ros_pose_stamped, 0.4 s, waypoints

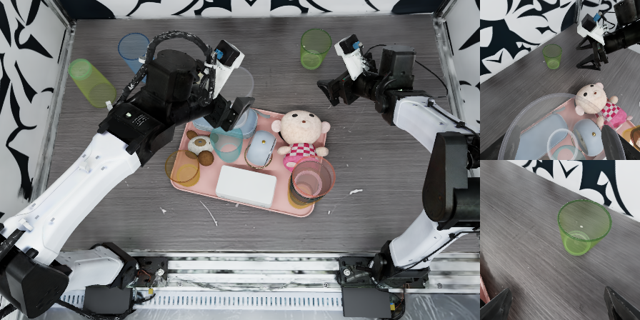R 479 -215 107, 64 51 -57, 63 -78 1, 89. L 350 34 269, 56 -62 -55, -74 -67 0, 82. Camera 2 1 873, 31 3 -95, 0 -100 -3
right_pose: {position: {x: 0.4794, y: -0.2153, z: 0.1073}, orientation: {x: -0.836, y: -0.297, z: -0.436, w: 0.152}}
right_gripper: {position: 0.0889}
left_pose: {position: {x: 0.3502, y: 0.0337, z: 0.2692}, orientation: {x: 0.805, y: -0.355, z: 0.435, w: 0.193}}
left_gripper: {position: 0.0825}

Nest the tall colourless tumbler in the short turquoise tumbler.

right_pose: {position: {x: 0.5284, y: -0.2097, z: 0.1237}, orientation: {x: -0.836, y: -0.221, z: -0.485, w: 0.127}}
right_gripper: {position: 0.0898}
left_pose: {position: {x: 0.3216, y: 0.0501, z: 0.2766}, orientation: {x: 0.796, y: -0.355, z: 0.449, w: 0.197}}
left_gripper: {position: 0.0754}
